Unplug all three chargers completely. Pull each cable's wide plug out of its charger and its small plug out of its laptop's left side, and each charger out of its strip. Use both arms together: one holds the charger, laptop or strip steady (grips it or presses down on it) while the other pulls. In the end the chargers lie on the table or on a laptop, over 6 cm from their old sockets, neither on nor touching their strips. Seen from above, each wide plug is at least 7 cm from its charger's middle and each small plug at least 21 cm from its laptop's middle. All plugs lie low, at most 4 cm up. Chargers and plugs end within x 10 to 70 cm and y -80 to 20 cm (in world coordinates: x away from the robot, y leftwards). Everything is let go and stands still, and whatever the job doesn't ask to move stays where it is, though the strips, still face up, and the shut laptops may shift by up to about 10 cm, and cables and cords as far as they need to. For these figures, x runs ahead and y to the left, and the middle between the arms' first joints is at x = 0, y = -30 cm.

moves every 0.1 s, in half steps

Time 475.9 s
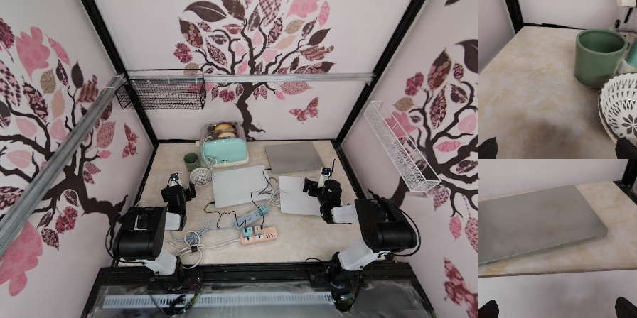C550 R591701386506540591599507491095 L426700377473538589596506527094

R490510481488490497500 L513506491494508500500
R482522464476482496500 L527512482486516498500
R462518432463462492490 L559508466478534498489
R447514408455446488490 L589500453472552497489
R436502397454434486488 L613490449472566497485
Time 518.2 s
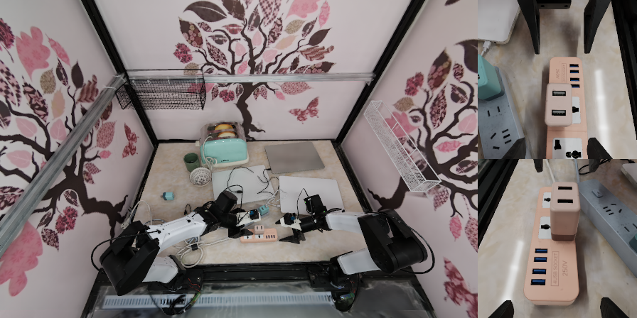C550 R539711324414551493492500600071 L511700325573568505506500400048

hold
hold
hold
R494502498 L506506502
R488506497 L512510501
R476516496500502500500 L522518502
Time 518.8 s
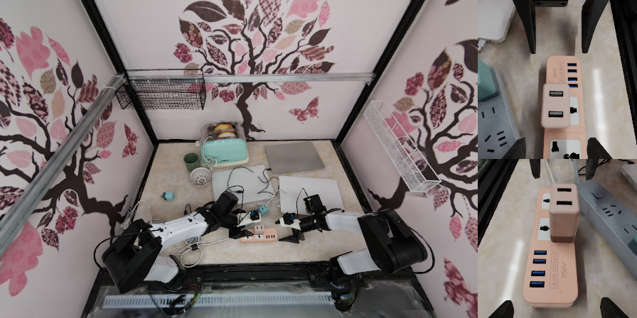C550 R538711325414551493492499600071 L512701324573569503505499400048

R465526491 L532522504
R460534488496506499500 L535526509
R456534495496510499500 L536526513505496497500
R464524505500512500500 L531520516507496498500
R472516511502512501500 L527514517507496498500
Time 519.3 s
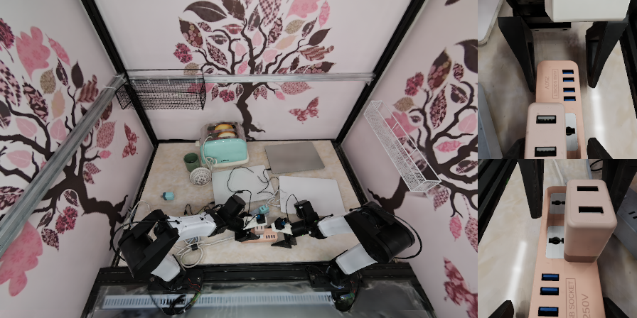C550 R531717321415552492492502600071 L518708323573569500503497400048

R486506513504510501500 L518504517507494498500
R494504509502506501500 L512496516507494498500
R499506502 L508492517507494498500
R501508496 L505494514506496500500
R501508496 L503496513506496500500
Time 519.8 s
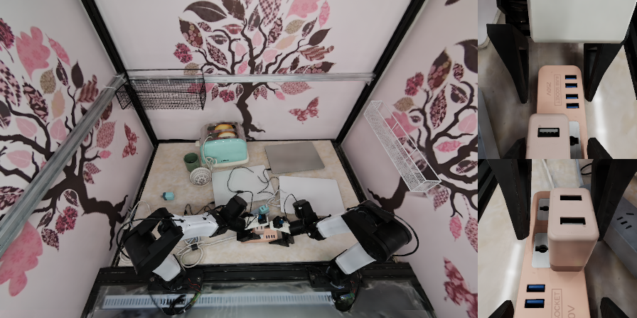C550 R529716323414551496494499600071 L519708324573568501503498400048

R502508494 L501496513506496502500
R502508494498502499460 L501496511504496501460
R502506494498502499460 L502496507504498501460
R501504496498500499460 L503496505502498501470
R501502498500500500460 L502496501501500498474
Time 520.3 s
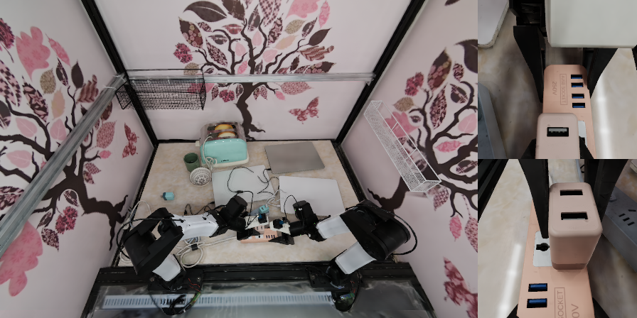C550 R529717323414551496495501600048 L519708325573569504505500400026

R501502498500500500460 L502496501501500498474
R501502498500500500460 L502496501501500498474
R513522491495504488490 L505488503503500497490
R527542484487508478490 L509482506504502493490
R537556478483510471490 L514470510507502489490
R547568471478512465490 L519460513510502486490
R549570469477512463490 L523448516513502483490
R550572467477514461490 L526438521514502479490
R550572467477514461490 L525432523516504477490
R550572467477514461490 L527426524517504475490
